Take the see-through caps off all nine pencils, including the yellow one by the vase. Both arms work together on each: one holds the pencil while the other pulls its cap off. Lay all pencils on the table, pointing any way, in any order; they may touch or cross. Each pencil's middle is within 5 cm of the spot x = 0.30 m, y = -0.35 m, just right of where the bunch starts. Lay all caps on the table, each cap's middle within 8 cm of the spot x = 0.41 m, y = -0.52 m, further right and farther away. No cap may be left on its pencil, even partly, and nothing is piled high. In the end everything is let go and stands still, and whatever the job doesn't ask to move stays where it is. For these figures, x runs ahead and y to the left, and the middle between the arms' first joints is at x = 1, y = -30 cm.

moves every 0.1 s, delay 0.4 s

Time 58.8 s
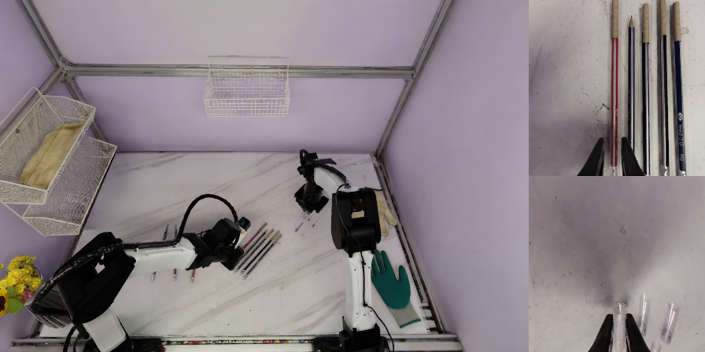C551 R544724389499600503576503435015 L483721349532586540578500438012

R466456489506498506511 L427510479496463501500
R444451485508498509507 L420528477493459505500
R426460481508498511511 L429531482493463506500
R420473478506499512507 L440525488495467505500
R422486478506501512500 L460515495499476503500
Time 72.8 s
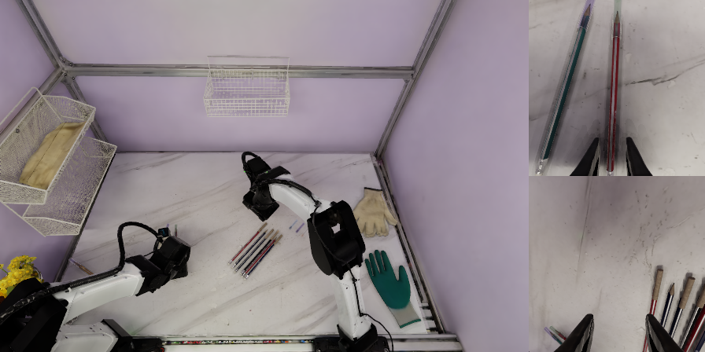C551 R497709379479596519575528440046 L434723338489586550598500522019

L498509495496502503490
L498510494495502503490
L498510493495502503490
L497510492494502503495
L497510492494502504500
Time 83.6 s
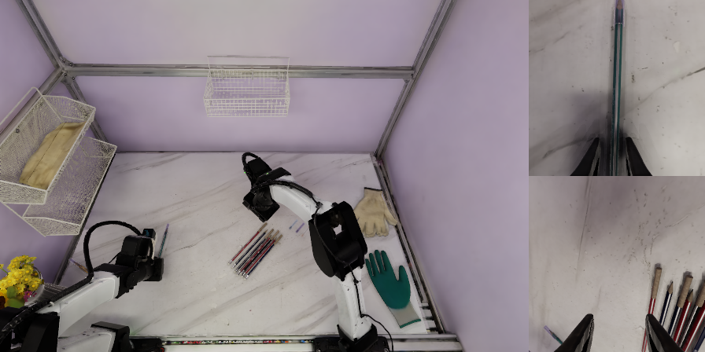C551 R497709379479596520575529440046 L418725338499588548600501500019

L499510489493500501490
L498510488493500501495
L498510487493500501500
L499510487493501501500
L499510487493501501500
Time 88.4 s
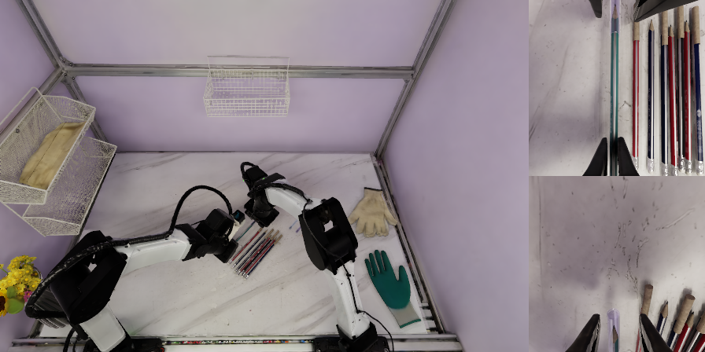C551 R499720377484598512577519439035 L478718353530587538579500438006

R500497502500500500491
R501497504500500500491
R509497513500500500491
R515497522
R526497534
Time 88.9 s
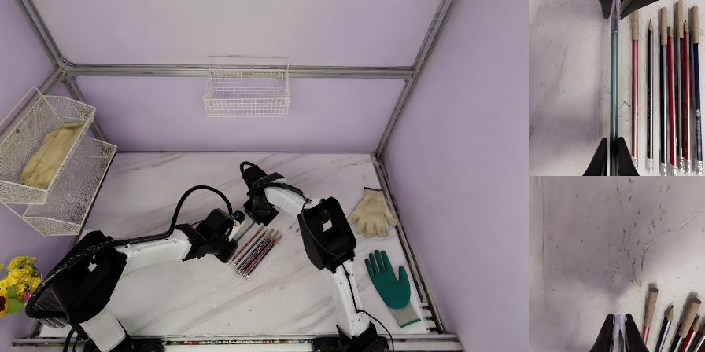C551 R498721378484598512576520438010 L478718353530587538578500438006

R536498542
R537492531500500500491 L507501494
R533486515499499498491 L515501489
R530488492495497496491 L524503483500500500507
R530490481493497494491 L528505482
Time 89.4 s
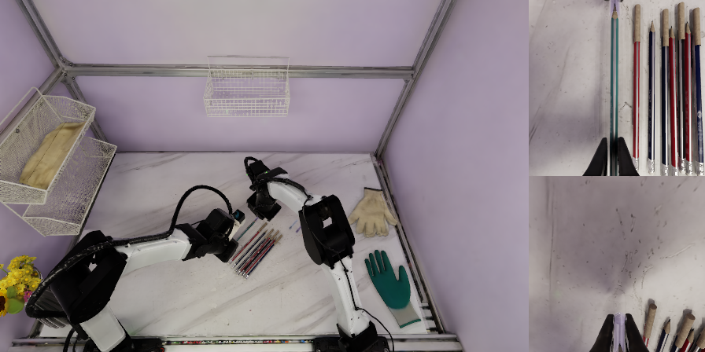C551 R503721385485598512576519438010 L478718353530587539579500438006

R535499475491498492491 L522508487500496500500
R541505471490499490491 L514509493501495500500
R535504476493500492491 L505508500501494500500
R525501483496500494491 L501506503502495500500
R512495491499499496491 L499503504501496500514
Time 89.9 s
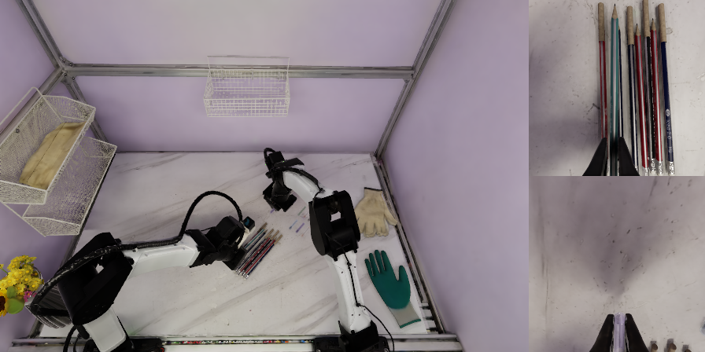C551 R516721390490599508577513438010 L487719347532587536576500434006

R507497494 L499501503501496500505
R506496495500500498514 L500493503502497498500
R506495495500500498508 L501484504504497496500
R505487497502500499514 L493470506506493494505
R504479498503501500506 L484457508508488491505
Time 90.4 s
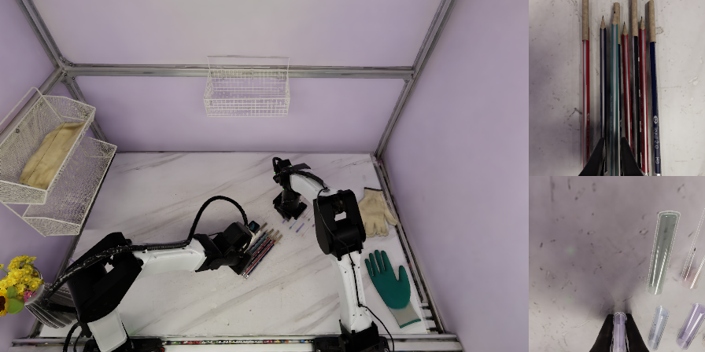C551 R526726383498600500578501437010 L490721345531587537577500436013

R499467498505501502513 L457462508507478492505
R494455498507501505509 L433478506504469496500
R475448495509501508513 L413497506500462499500
R457448491510501511509 L408506504498459501500
R439461486509500513509 L408506499498459501500
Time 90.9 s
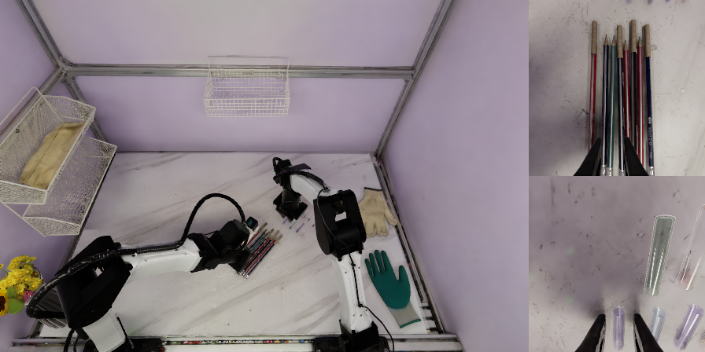C551 R526726384499600501578501438027 L489713346535583543579498439016

R427473485509500514505 L409504497499459501500
R437483488508502513500 L409505493499459501500
R450487493508504512500 L409507490498460501500
R468486498506505511500 L409510485498460501500
R479484502506505509500 L410511481497460502500
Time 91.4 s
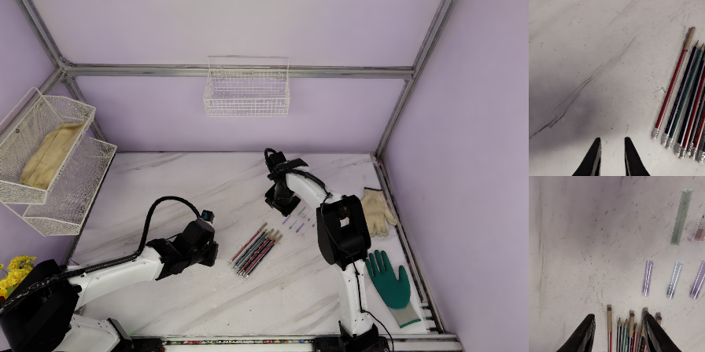C551 R514712383491599512579514441045 L460710348516582555597495478017

R487482503505504508500 L411512476497461502500
R492482502504503506500 L413513473496461502500
R494483500503502505500 L415514468496462502500
R494482499503502505500 L419515465495463502500
R494482499503502505500 L424517460495464502500
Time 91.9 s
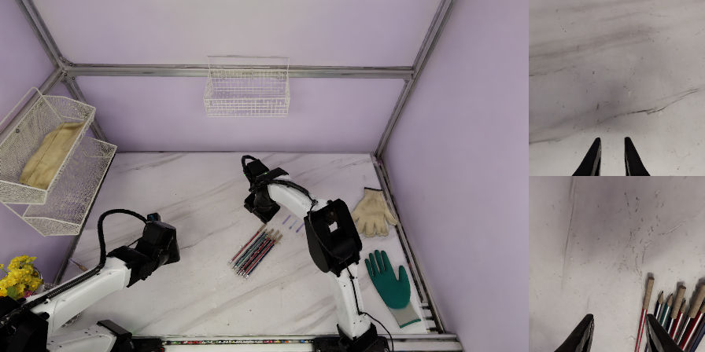C551 R499713379484597516578523441046 L427711346489582556596493528017

R494482498502501505500 L428517457495465502500
R495484499502501504500 L443516459496471502500
R496491499 L457513465498477502500
R497498499 L475510476500486502500
R499502499 L484509483500491502500
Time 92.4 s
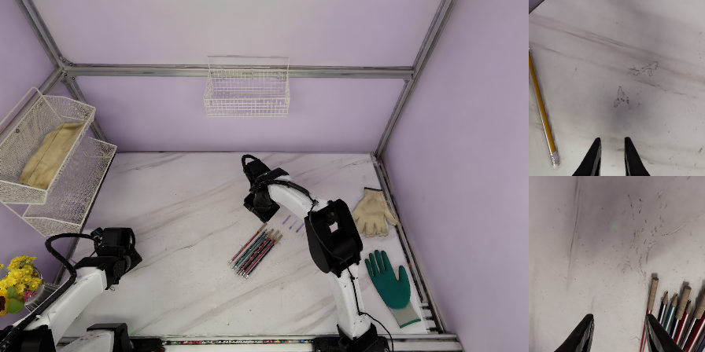C551 R498712380482597518576525440046 L394716336464584540569495572017

R500502499 L492506489500495502500
R500502500 L495504492499497502500
R501502500 L497503493
R501502500 L497504492
R501502500 L497504491498498501500
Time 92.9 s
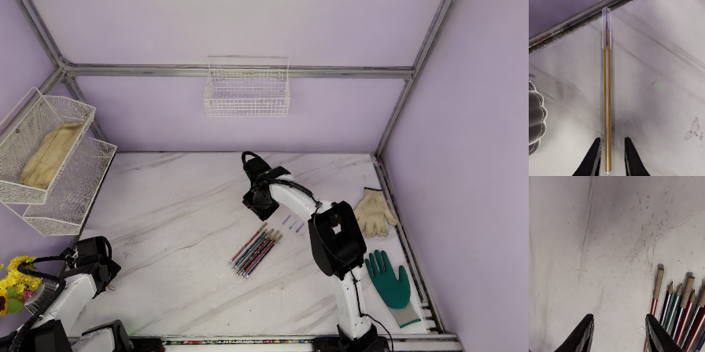C551 R497708379479596520575529440046 L381720327456585529549496587017

R501502500 L497504491498498501500
R501502500 L497504492
R501502500 L498502494
R501502500 L498500497
L499499498
R501502500
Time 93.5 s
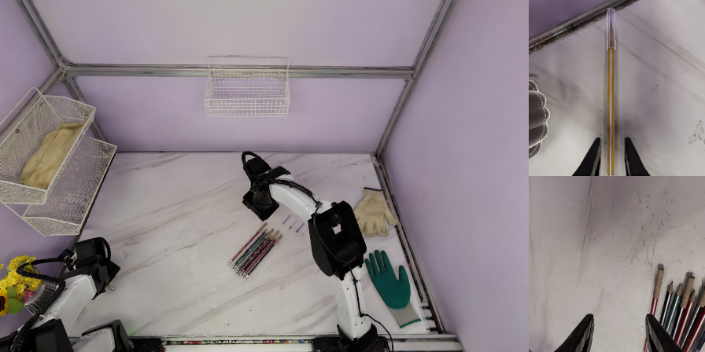C551 R497708379479596520575529440046 L380721326455585528548496588017

hold
hold
hold
L501499501500500500508
L500497502500500500508
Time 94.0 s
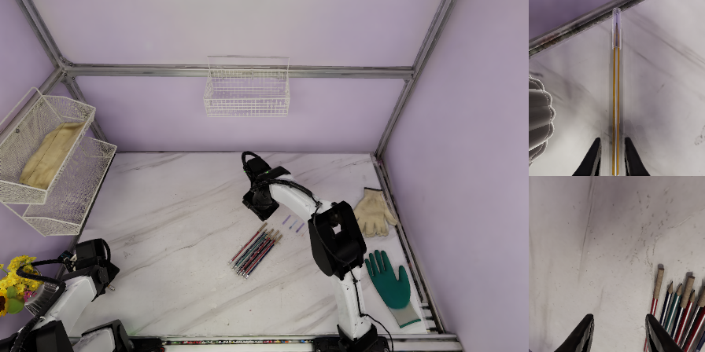C551 R497708379479596520575529440046 L380721325454585527547497588017

L500498503500500500508
L501500505500500500505
L500500505
L500500505
L500504503499499499500
L502508501497499498500
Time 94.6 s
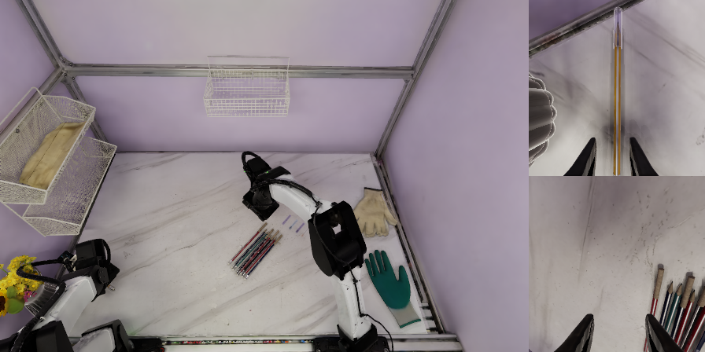C551 R497708379479596520575529440046 L380721325454585527547498588027

L502510500495500498500
L502509500496500498500
L502508500496499498500
L502508501497499498500
L502507500497500498500
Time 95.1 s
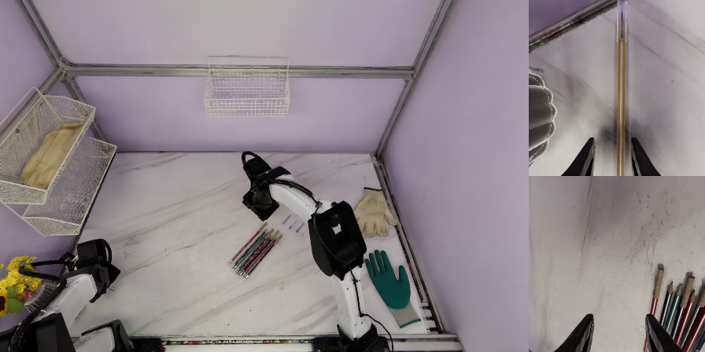C551 R497708379479596520575529440046 L380723324455586523547501588028

L504508498496500497500
L506509496496500497486
L507510495495500496486
L507510494495500496483
L507509493495500496491
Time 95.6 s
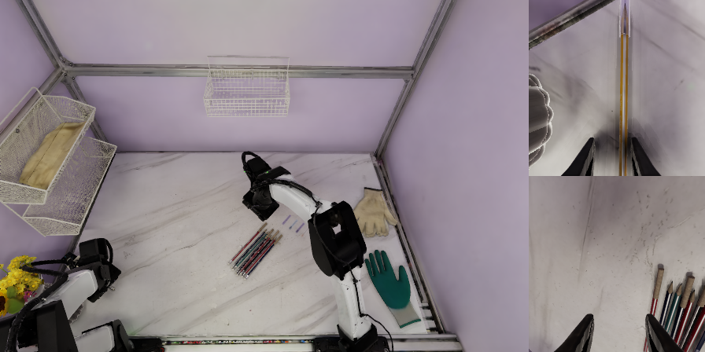C551 R497709379479596520575529440046 L379725324455587520546504589028

L507509492495500496500
L507509492495500496500
L507509492495500496500
L507509492495500496500
L507508492496500496494
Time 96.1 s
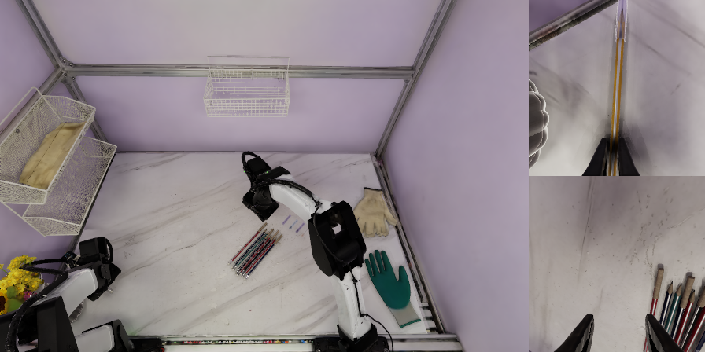C551 R497709379479596520575529440046 L379725325454587520546504589006

L507507492496500497494
L505493499504500499494
L502480506511501501495
L510473514510507501495
L515470524509513501495
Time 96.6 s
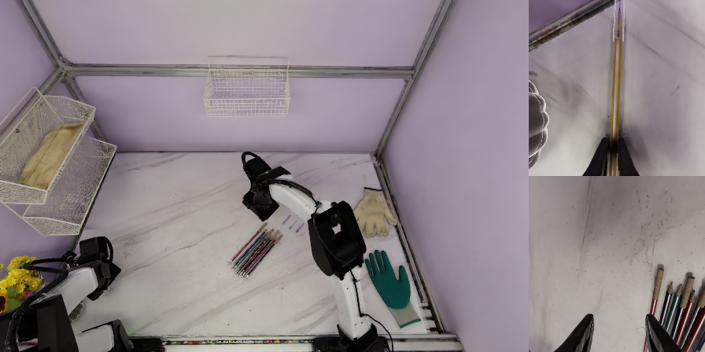C551 R497709379479596520575529440046 L379725325454587520546504589006

L536475537504524500495
L552476548503532500495
L565479551504538500495
L570484548503538500495
L572488542503538499495
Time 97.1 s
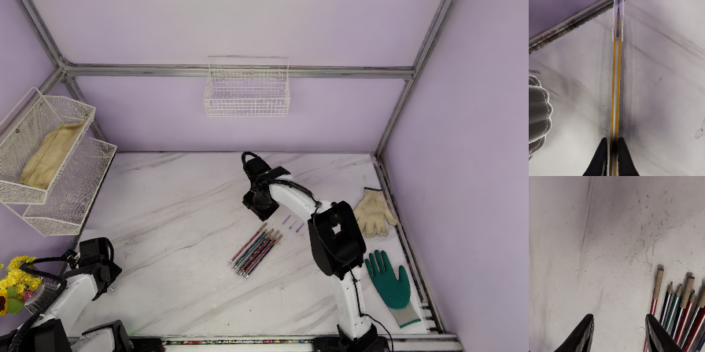C551 R497709379479596520575529440046 L382720326456586527552501585006

L576489541504538499495
L579488539506538498495
L583487538506539497495
L585487535507540496495
L588487533506540495495
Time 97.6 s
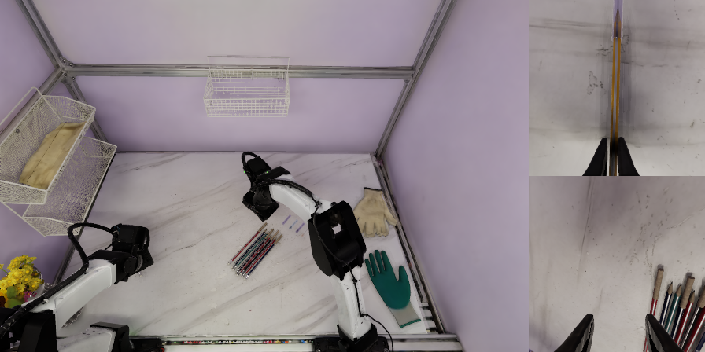C551 R497709379479596520575529440046 L411718341475588541589504545006

L591487528506541495495
L593487524506541495495
L594488520506542494495
L595489516505542494495
L582489513504536494495
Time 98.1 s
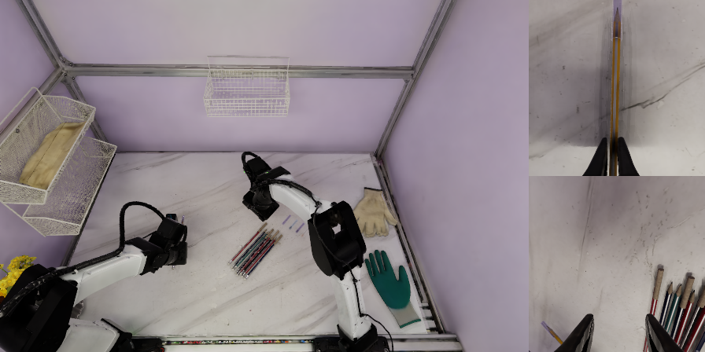C551 R497709379479596520575529440046 L437719348496589545600505500006

L570487510504531493495
L550486508504522493495
L537487507504516494495
L527488507504510494495
L521488507504507494495
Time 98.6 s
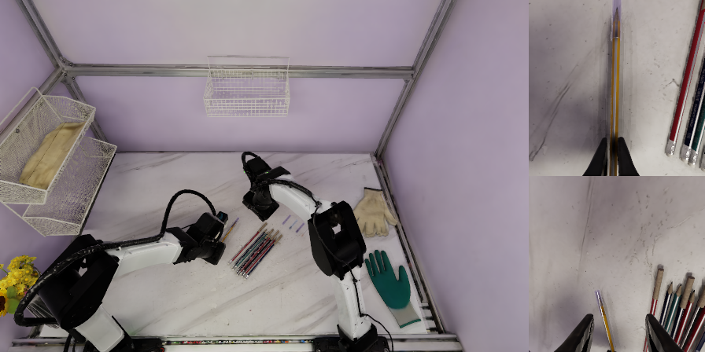C551 R497709379479596520575529440046 L468721351518590540588503453006

R500506499499500499500 L518488507504505494495
R501512498498500498500 L517488508504504494495
R502524497495500497500 L517488508504503494495
R502532495493500496500 L517488508504503494495
R502529496494500496488 L515489508504503495495
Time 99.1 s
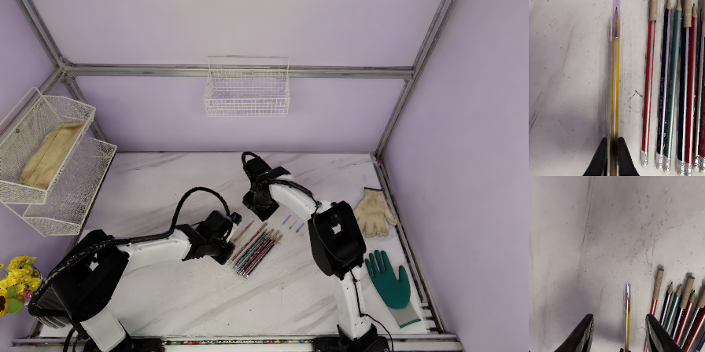C551 R497709379479596520575529440046 L475720352525590536581502441006

R501521497496500497488 L511492506503502496495
R500508499499500499493 L506496504502501498495
L502499501
R499499501
R498498501
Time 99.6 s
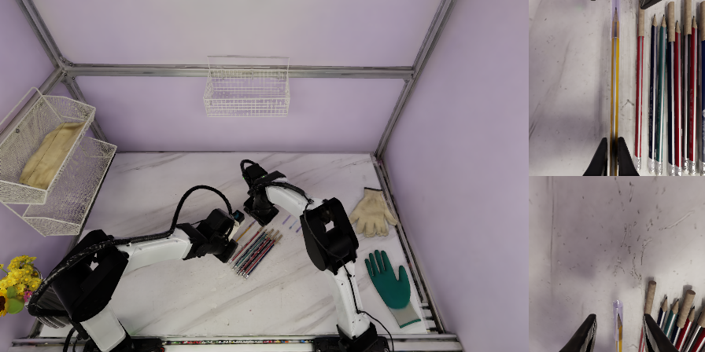C551 R498719378484598512576520438038 L478718353529588538579500439006

R498498501
R498498501
R498498501
R499498500
R499498500
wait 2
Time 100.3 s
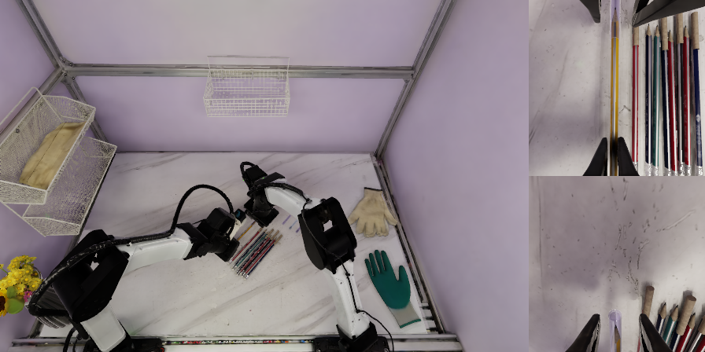C551 R499721378485598511576519438035 L479718354530587539579500438006

hold
R498499501500500500479
R497499502500500500479
R497499502500500500476
R498498503500500501486
R500499505500500501491
R501499507500500501491
R509499516500500501491
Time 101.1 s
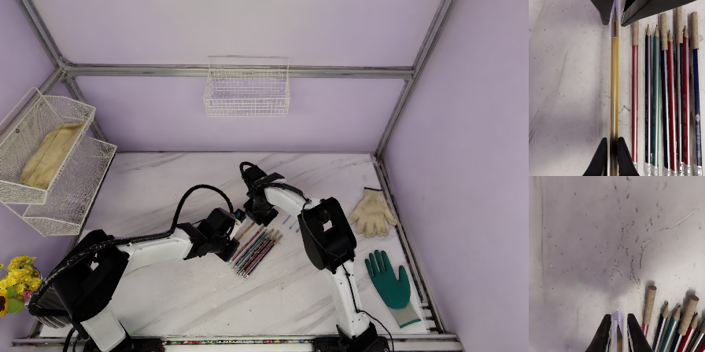C551 R498721378485598512576520438012 L479718354531587539579500438006

R516499525
R526499537
R536499545
R548498539498500498491 L505501496
R554496527495499495491 L511501492
R565500509491497492491 L517504489499500500507
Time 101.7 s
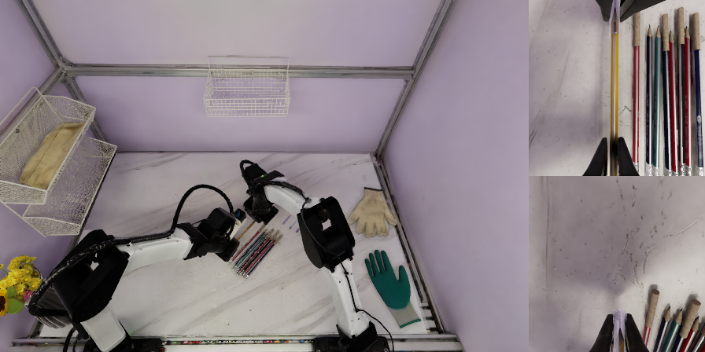C551 R499720380485598511577519439010 L479717354530587539579501439006

R576505498488497489491 L521507488
R570514491487497489491 L515510492
R557518491489497490491 L509511497500497500500
R533518492492496493491 L503507503502496500500
R515516493494496495491 L501505505502496499500
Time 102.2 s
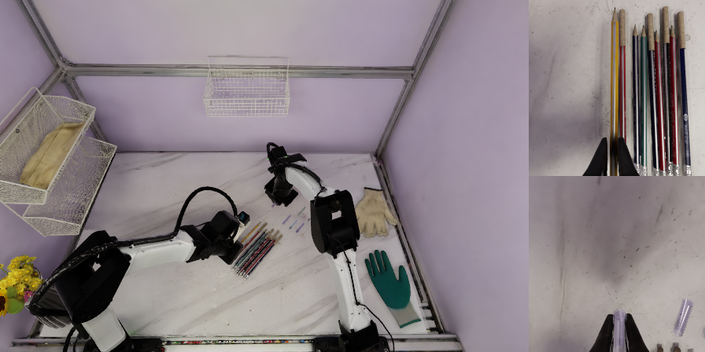C551 R519719395489599511576516436010 L483718351531587538577500436006

R506512494495497497514 L500503505502497499514
R505509494496498498508 L499502504502497500505
R503498497499499499514 L500495504503497499500
R502487500501499500506 L501487505504497497500
R502477499501499500512 L501479504504498497515
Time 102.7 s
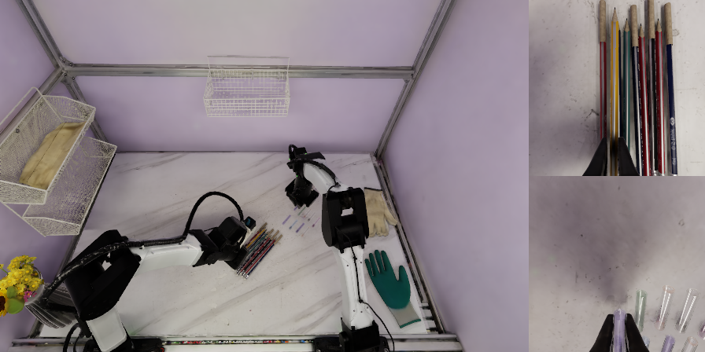C551 R536723395498600503577503436011 L487720349531587537577499436008

R501468499501499500508 L501470504504498497515
R497449495502500500523 L498455501504498497530
R494435490502500500519 L496443499503498498522
R490439484501500500529 L493449495502498499534
R489449481501500500520 L490462491501498500523
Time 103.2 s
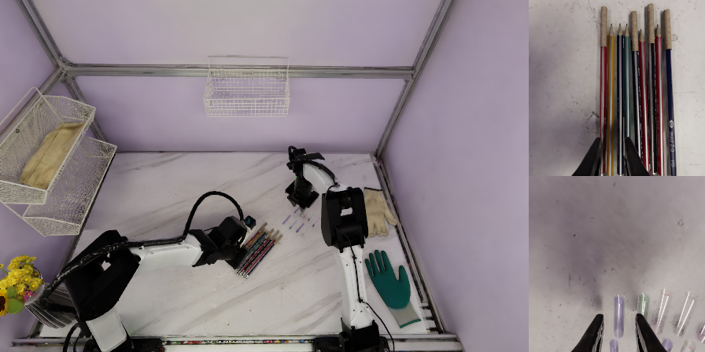C551 R537723394499600501577501437032 L487719349532587538578499437025

R494468482499501500510 L489483490499498502513
R499482487 L490496493499498503500
R503489492 L493498497
R504489495 L495496499
R503489496 L496495500
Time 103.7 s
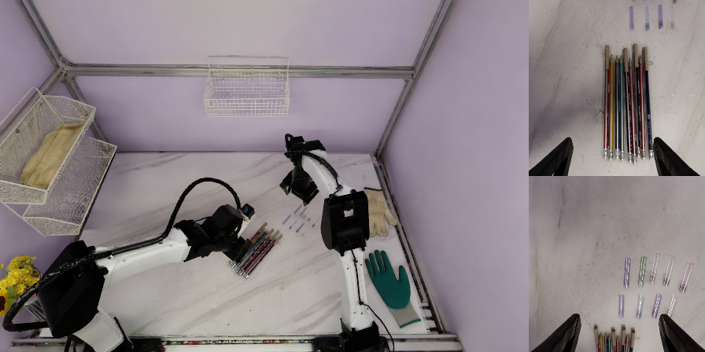C551 R533707392499600504579503439070 L487702349536584541577498437069

R503489497 L497495500
R503490498 L497495500
R502490499 L498495500
R501492500 L498497500
R500495501
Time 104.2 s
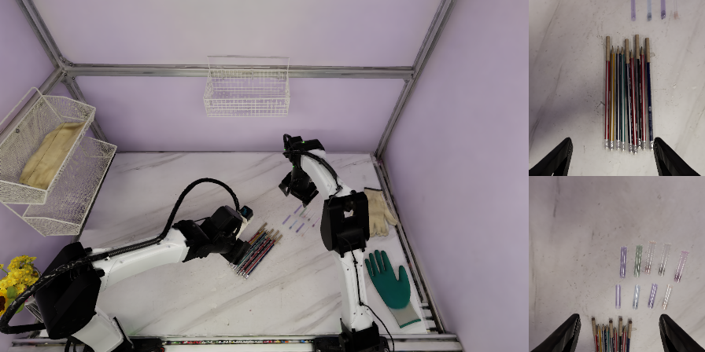C551 R533706390499600501579501438070 L485703347533585540578499437069

L499502499
L499503499
R500502501 L500503499
R500502501 L500503499
R500502501 L500502499
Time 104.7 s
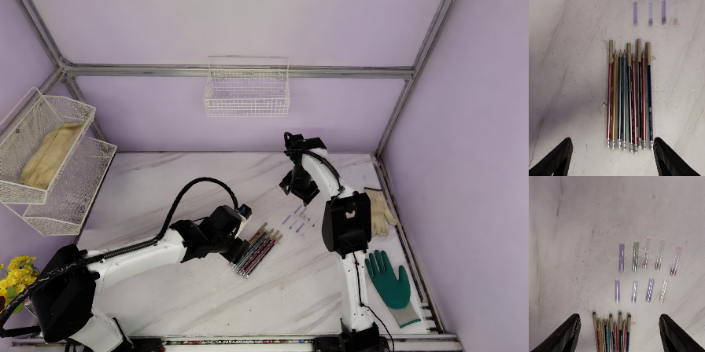C551 R533703389499600503578502438070 L485701348533584542579500438069

R500502501
R500503501
R500503500
R500503500
R500503500
